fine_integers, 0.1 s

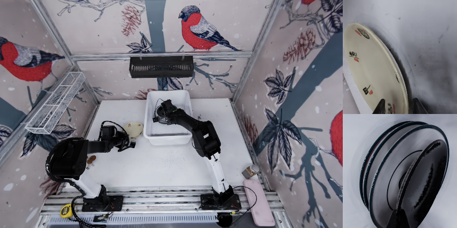R 512 -41 80, 60 12 -79, 77 18 62, 4. L 386 250 23, 63 -29 -72, -66 29 -70, 30. Camera -121 -63 877, 64 1 -77, -1 -100 -2
51184,-4091,8007,16429,20531,6964,395,38624,25044,2330,-14083,21756,-8902,3034

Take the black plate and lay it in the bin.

51183,-4062,7989,16429,20543,6978,0,38601,25048,2308,-14103,21766,-8892,3032
